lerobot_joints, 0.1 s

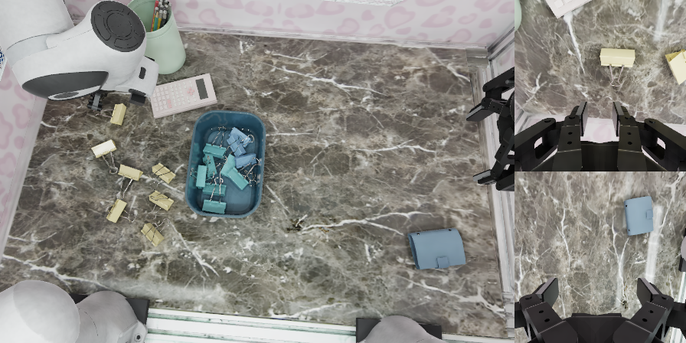R joints 1 -40 -1 -153 0 113 44, 335 -305 313, 1 1 -100, -100 -2 -1, 85. L joints 47 15 -48 -139 71 135 -10, 494 373 109, 17 51 -84, -99 10 -13, 28. Camera 147 -3 754, 28 2 -96, 8 -100 0
{"right_j1.pos": 0.8, "right_j2.pos": -40.3, "right_j3.pos": -0.7, "right_j4.pos": -153.0, "right_j5.pos": 0.1, "right_j6.pos": 113.2, "right_j7.pos": 44.0, "right_grip.pos": 100, "left_j1.pos": 47.1, "left_j2.pos": 14.9, "left_j3.pos": -47.6, "left_j4.pos": -139.3, "left_j5.pos": 71.0, "left_j6.pos": 135.4, "left_j7.pos": -9.6, "left_grip.pos": 34}

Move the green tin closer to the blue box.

{"right_j1.pos": 0.8, "right_j2.pos": -40.3, "right_j3.pos": -0.7, "right_j4.pos": -153.0, "right_j5.pos": 0.1, "right_j6.pos": 113.2, "right_j7.pos": 44.0, "right_grip.pos": 100, "left_j1.pos": 47.6, "left_j2.pos": 7.2, "left_j3.pos": -49.6, "left_j4.pos": -143.4, "left_j5.pos": 73.2, "left_j6.pos": 139.7, "left_j7.pos": -2.7, "left_grip.pos": 34}
